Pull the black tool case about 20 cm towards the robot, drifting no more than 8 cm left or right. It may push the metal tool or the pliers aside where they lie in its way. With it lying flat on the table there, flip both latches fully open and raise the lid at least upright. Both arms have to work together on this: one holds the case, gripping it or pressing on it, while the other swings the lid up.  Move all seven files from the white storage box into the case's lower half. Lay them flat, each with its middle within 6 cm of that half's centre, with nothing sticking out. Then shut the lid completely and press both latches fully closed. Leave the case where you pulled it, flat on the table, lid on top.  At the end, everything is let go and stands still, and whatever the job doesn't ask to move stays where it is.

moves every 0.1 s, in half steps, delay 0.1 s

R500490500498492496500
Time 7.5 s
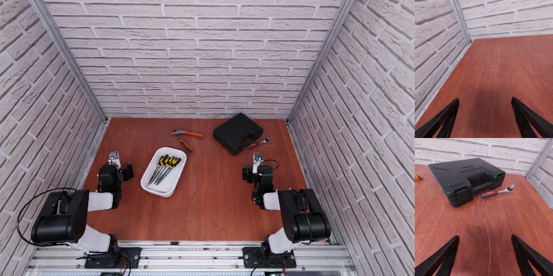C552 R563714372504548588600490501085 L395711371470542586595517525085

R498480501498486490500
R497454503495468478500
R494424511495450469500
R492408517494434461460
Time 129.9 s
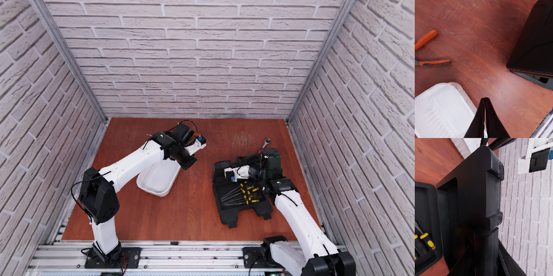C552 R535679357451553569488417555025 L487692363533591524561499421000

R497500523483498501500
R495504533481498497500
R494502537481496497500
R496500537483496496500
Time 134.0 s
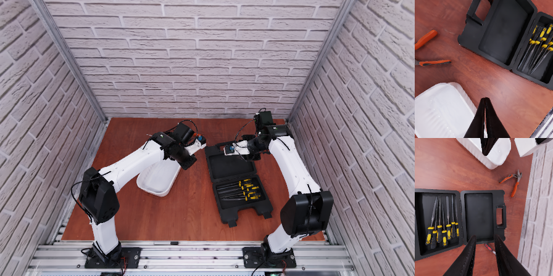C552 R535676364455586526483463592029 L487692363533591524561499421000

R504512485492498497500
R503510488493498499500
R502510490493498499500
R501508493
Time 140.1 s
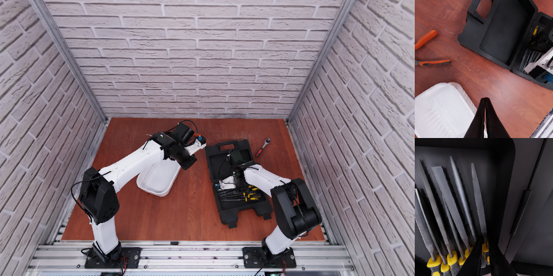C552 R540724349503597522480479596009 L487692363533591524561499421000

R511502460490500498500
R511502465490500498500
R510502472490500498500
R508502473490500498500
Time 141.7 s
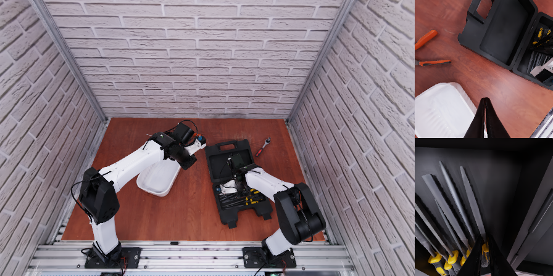C552 R542724343504598518480483596009 L487692363533591524561499421000

R495414539508498509522
R491402565507496517522
R483388607510492528512
R477382638511488536500
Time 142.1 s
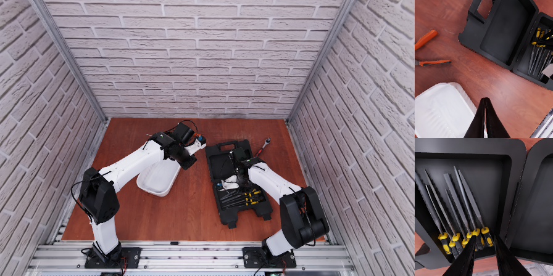C552 R542713346500599517481484597030 L487692363533591524561499421000

R471406650509484540500
R466428648507482541500
R463458640507480541500
R459474642509480540500
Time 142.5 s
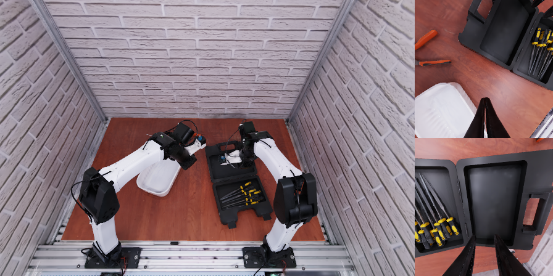C552 R540699368483597518483479596030 L487692363533591524561499421000

R461488641510482539500
R462494643511484536500
R470494617514486531500
R474492592513488525500
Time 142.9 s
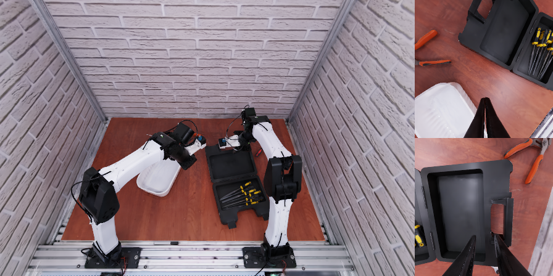C552 R535700388466593516482477596030 L487692363533591524561499421000

R483486555512492517500
R487482540514494512500
R492484532515496509500
R495488533514496507500
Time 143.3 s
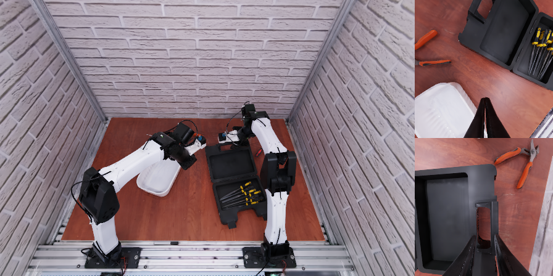C552 R533700393459590514481477595030 L487692363533591524561499421000

R497488534516496506500
R498488536515496504500
R499490533515498504500
R499492529512498503500
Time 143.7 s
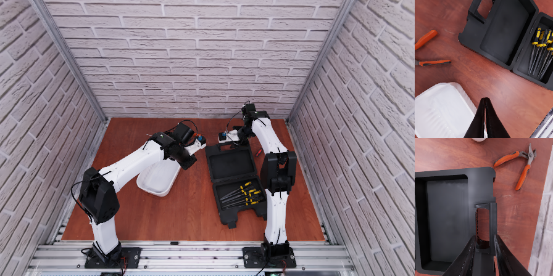C552 R533699394458589515481475595030 L487692363533591524561499421000

R499498518507500501500
R500502509
R500502504
hold
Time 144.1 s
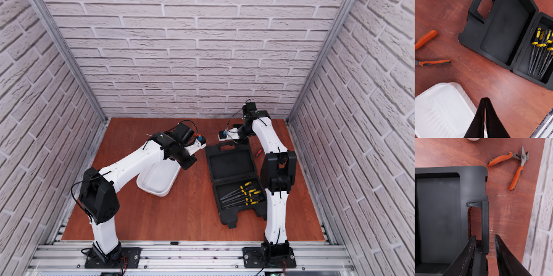C552 R533698397457588519480471594030 L487692363533591524561499421000

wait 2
R496510502
R491520504
R485532506
R481544506
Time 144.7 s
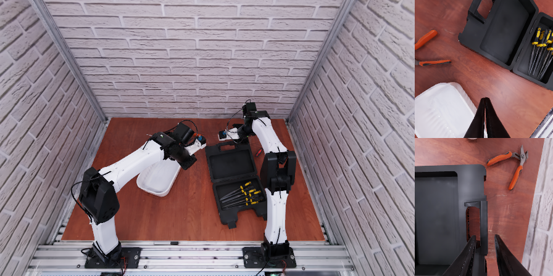C552 R533699398456588520480470593030 L487692363533591524561499421000

R476552504
R471556504
R474552505
R479544502
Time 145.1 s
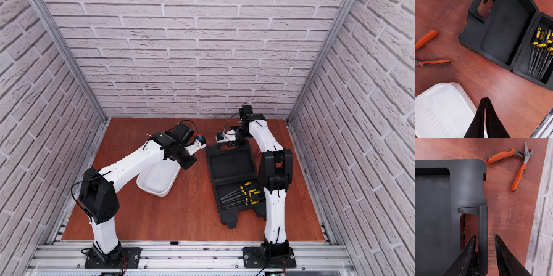C552 R530705399456588519480469593030 L487692363533591524561499421000

R487530501497502499495
R495520498497502499495
R496514495497502497494
R497512493497502497494
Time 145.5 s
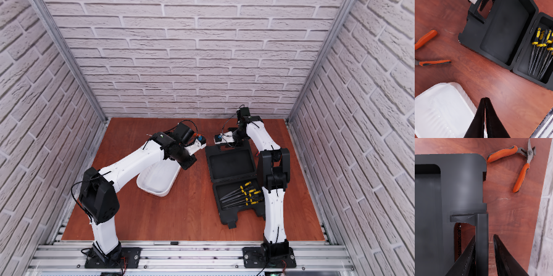C552 R528709400456587520480469593025 L487692363533591524561499421000

R497512493497502497494
R498510494497504499494
R496508495497502499494
R498504496499502498494
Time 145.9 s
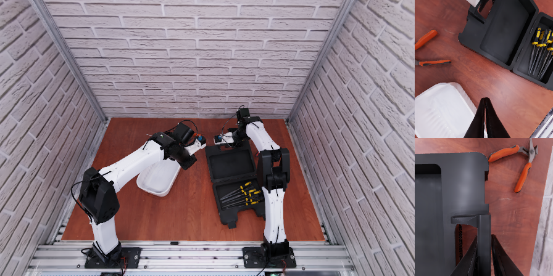C552 R528710400456588519480470593017 L487692363533591524561499421000

R499500498499502498494
R500500500499502498495
R499500498499502498495
R499500498499500498507
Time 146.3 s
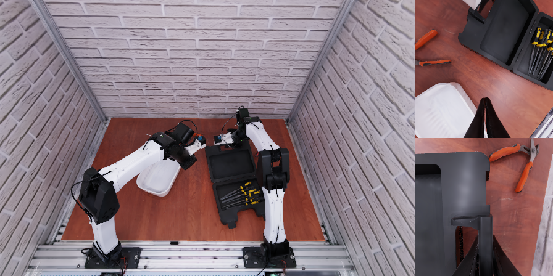C552 R528710400456588519480471594015 L487692363533591524561499421000

hold
hold
hold
hold
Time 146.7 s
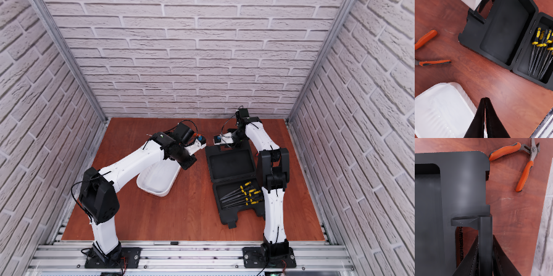C552 R528710400457588519480471594015 L487692363533591524561499421000

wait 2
R500490504503500501500
R498482512507500501500
R499472522512502503500
R498462531517502504500
R499454542522502506500
R497444554528504505500
R497432569535504506500 L509502496497492493500
R495422585541506509500 L518504492494484485500
R495414598548506510500 L542508482488466468500
R494410607551506513500 L562504473483452451500
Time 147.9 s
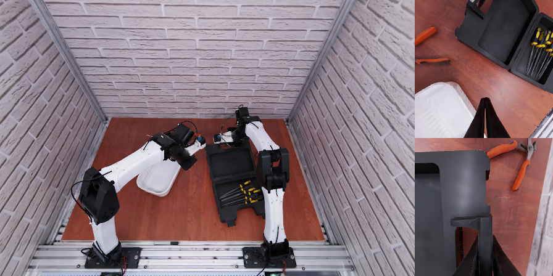C552 R528709402458588522482468593015 L488694362533591524565496424000

R494408607553506512500 L582494469481442436500
R494408607553504512500 L594474475483434427500
R497406608553504512500 L595470492486428421500
R498402610556504513500 L593474503484426418500
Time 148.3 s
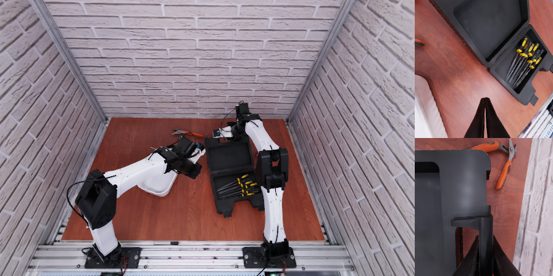C552 R527705411457584533484457589015 L496703355545586523580473446000

R498398612556506513500 L587486515484426418500
R500394611558506512500 L582492523484424418500
R500394607558506512500 L577494532486424417500
R502394601555504511500 L573502538486426417500
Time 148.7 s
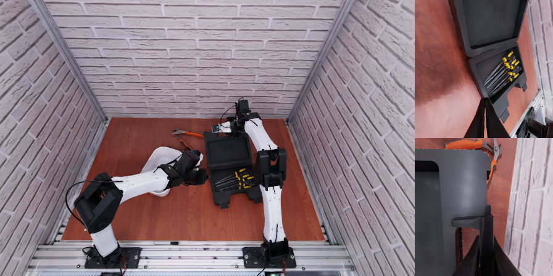C552 R526702419456579542487448584015 L506709352560573533580443481000

R503402583548504510500 L559506540488438431500
R505408572545502509500 L545498537493448444500
R506412559541502509500 L532474534500466459500
R506416554538502507500 L523462527506478469500
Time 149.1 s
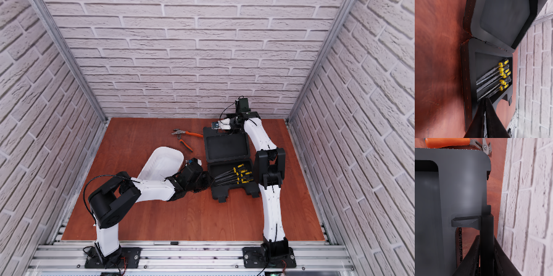C552 R525700424456576548488442581015 L513715355566558547562422509000

R505416552536500508500 L512468519507488482500
R507418551535500506500 L506482513506492489500
R504418550535500506500 L503490507504496494500
R503424547534500507500 L502494504503496497500
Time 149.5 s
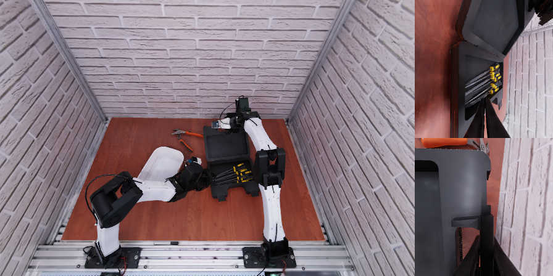C552 R525698425455574550489440579015 L515712357568553551556418511000

R501438537528500505500 L503496503
R498452525521498504500
R495462513514498503500
R494468507510498502500
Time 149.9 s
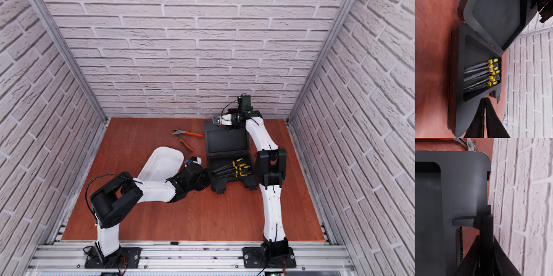C552 R526693430455569557491433573015 L515711357568551552555417510000

R494474502507498501500
R496480500
R497484497
R496486495
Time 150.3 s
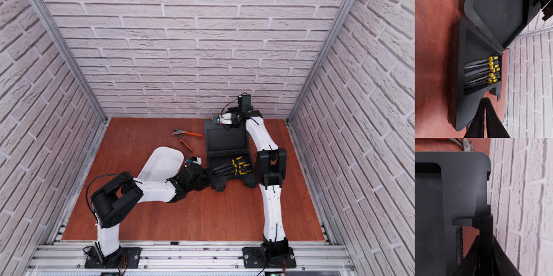C552 R526692431455567559491431571015 L515711357568551552555417511000

R496486495
R498482494 L497510499
R498476494 L495520498500504500500
R499470494503500501500 L494528496
R499464494 L494532496
R500462491503500503500 L497524499
R500462489 L501514502503506497500
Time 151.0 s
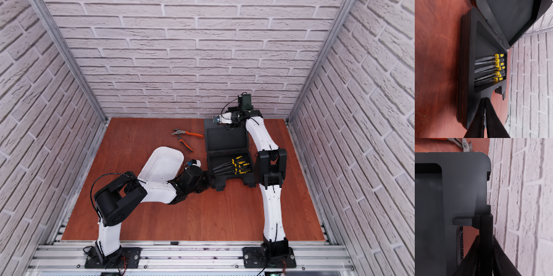C552 R526690431454566560491430571015 L514717356567553551556418512000

R500470489 L498516496500506500500
R500476489 L490524491496504506500
R500478489 L479544483490504513500
R498478490 L472562475485504520500
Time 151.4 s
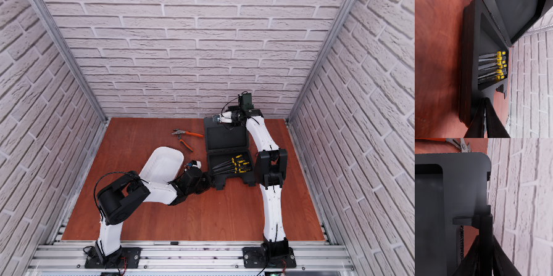C552 R526689431454565560490429570015 L514718356568552551555417510000

R497478488 L463582466479504527500
R498480490 L456600458472506532500
R500480489 L449612452469506535500
R499486492 L445622450467506538500
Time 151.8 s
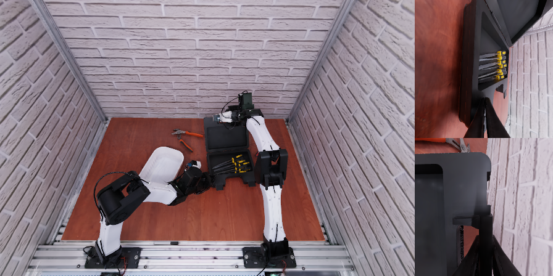C552 R526687431454565561490429569015 L515718356569551551555417510000

R499496494 L445622450467504540500
R499502498 L444622450467504540500
R499506498 L444622450467504540500
R497506499 L443622453467504540500
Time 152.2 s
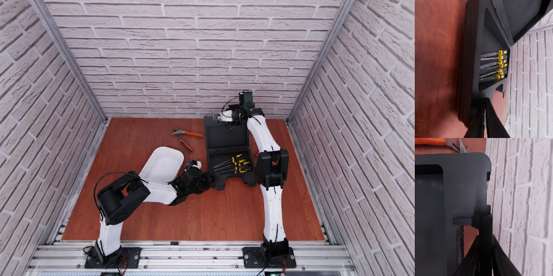C552 R526685430454565561491428569015 L515717356569551551554417510000

R497506499 L442622451467504540500
R499506498 L444622450467504540500
R500506500 L444622450467504540500
R499506498 L444622450467504540500
R498512496 L443622453467504540500
R499518494 L442622451467504540500
R502526488496502500500 L444622450467504540500
R504532483 L444622450467504540500
R505532476491502500500 L444622450467504540500
R508532468486502497500 L444622450467504540500
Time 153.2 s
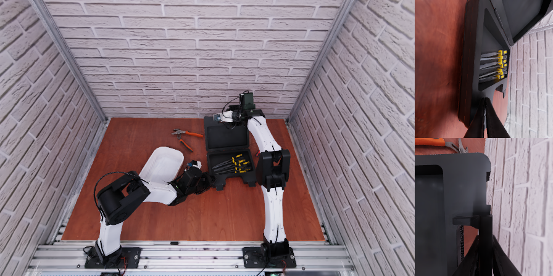C552 R526685429454563562491427568015 L515718356569551551554417510000

R507530462481502497508 L444622450467504540500
R507528456480502498500 L443622453467504540500
R509528450479502496500 L443622453467504540500
R509528450479502496500 L444620450467504540500
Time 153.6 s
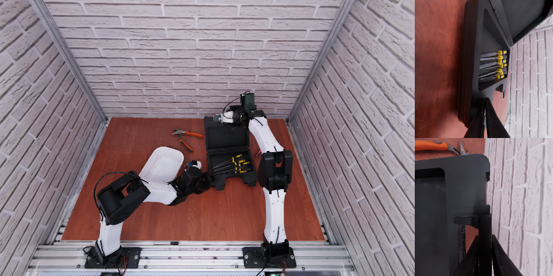C552 R527683426454563562492427568017 L515718356569551551554417510000

R509530450476502495508 L444620450467504540500
R510534448474500496500 L442622451467504540500
R510536443473500494500 L443622453467502540500
R508538444475500493508 L443622453467502540500
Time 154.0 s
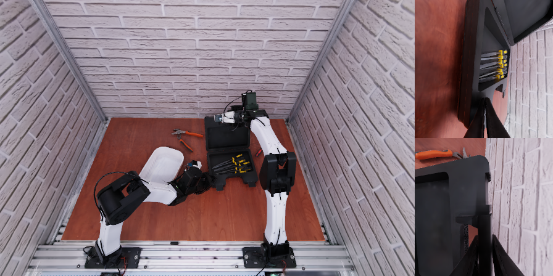C552 R527679422454564561493429570019 L515717356570551550554416509000

R509538446475500493500 L443622453467502540500
R510540448475500493500 L441622454467502540500
R509546459477500492508 L441622454467502540500
R507550466478500494500 L443622453467502540500
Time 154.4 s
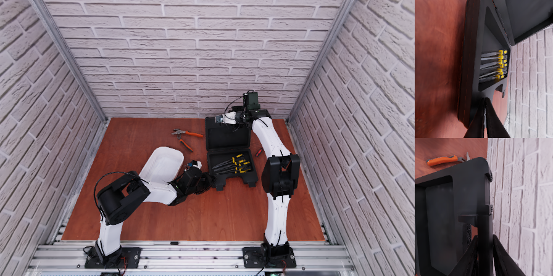C552 R528677417454566559493430572021 L515717355570551550554416509000

R505554472480500494500 L443622453467502540500
R505554476480500494500 L443622453467502540500
R505554476482500493500 L441622454467502540500
R506554478482500493500 L441622454467502540500
